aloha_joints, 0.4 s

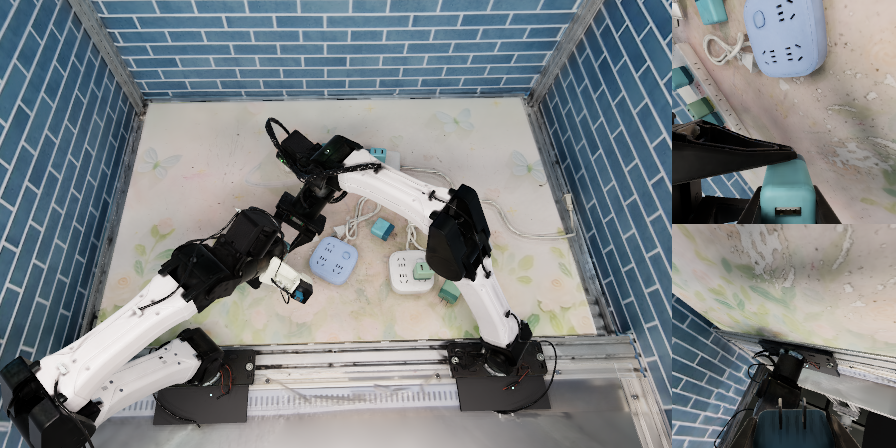R joints 50 131 121 -68 -43 73, 224 141 143, -43 56 -70, -42 -82 -40, 40. L joints -44 52 44 -45 -8 91, 200 147 158, 53 -30 -80, -56 58 -59, 26. Camera -131 50 901, 46 -3 -89, -3 -100 1
[-0.762, 0.916, 0.770, -0.789, -0.148, 1.586, 0.28, 0.877, 2.283, 2.115, -1.186, -0.755, 1.275, 0.43]

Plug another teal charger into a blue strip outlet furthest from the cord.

[-0.781, 0.905, 0.780, -0.813, -0.159, 1.570, 0.00, 0.837, 2.281, 2.176, -1.294, -0.763, 1.217, 0.64]
